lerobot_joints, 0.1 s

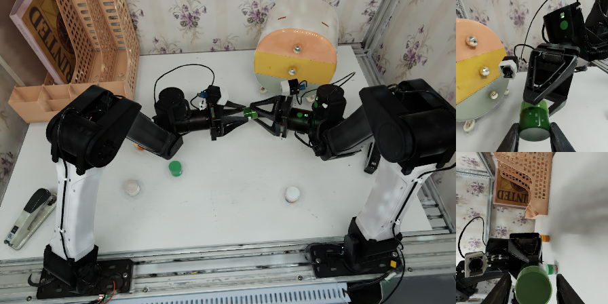R joints 7 108 33 61 -57 71, 358 -111 129, 41 90 -12, 9 -17 -98, 45. L joints -32 130 60 69 53 5, 356 -76 125, 9 -100 -1, -99 -9 -9, 30. Camera -122 -8 718, 53 -3 -85, -7 -100 -1
{"right_j1.pos": 6.6, "right_j2.pos": 107.5, "right_j3.pos": 33.2, "right_j4.pos": 61.2, "right_j5.pos": -57.5, "right_j6.pos": 71.2, "right_grip.pos": 51, "left_j1.pos": -32.2, "left_j2.pos": 129.7, "left_j3.pos": 60.2, "left_j4.pos": 68.8, "left_j5.pos": 53.4, "left_j6.pos": 5.5, "left_grip.pos": 34}

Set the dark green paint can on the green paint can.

{"right_j1.pos": 6.6, "right_j2.pos": 107.5, "right_j3.pos": 33.2, "right_j4.pos": 61.2, "right_j5.pos": -57.5, "right_j6.pos": 71.2, "right_grip.pos": 42, "left_j1.pos": -32.2, "left_j2.pos": 129.7, "left_j3.pos": 60.2, "left_j4.pos": 68.8, "left_j5.pos": 53.4, "left_j6.pos": 5.5, "left_grip.pos": 0}
